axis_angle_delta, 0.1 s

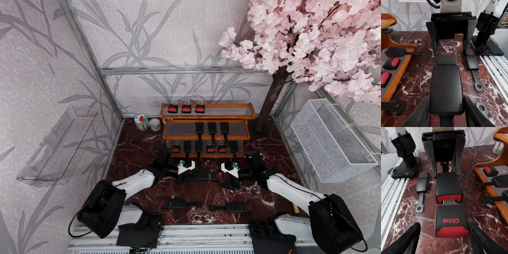R 193 -65 130, 0 90 -44, 100 -3 -6, 71. L 201 58 134, 3 -93 -37, -100 -4 2, 46. Camera -125 51 905, 63 5 -77, 6 -100 -1

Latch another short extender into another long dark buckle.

right position: 3.4 -1.2 3.8; rotation: 0.10 -0.17 -0.98 12.5; gripper: 6.2
left position: 1.2 -5.6 -0.3; rotation: -0.57 -0.47 0.68 8.9; gripper: 0.0
